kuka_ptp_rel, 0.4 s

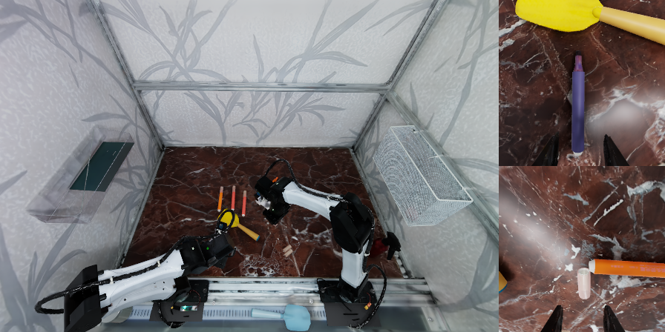R joints 44 112 83 -61 0 -1, 265 -55 50, 0 0 -100, 70 -71 0, 38. L joints -60 51 25 -44 -17 -40, 129 170 49, 40 -14 -90, -30 -95 1, 41. Camera -112 59 884, 63 0 -78, 0 -100 1

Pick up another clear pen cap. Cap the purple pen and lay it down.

R: GRIP(37.8)
L: PTP_REL {A1 0.05, A2 0.10, A3 -0.26, A4 0.36, A5 0.02, A6 0.08}
L: GRIP(42.2)
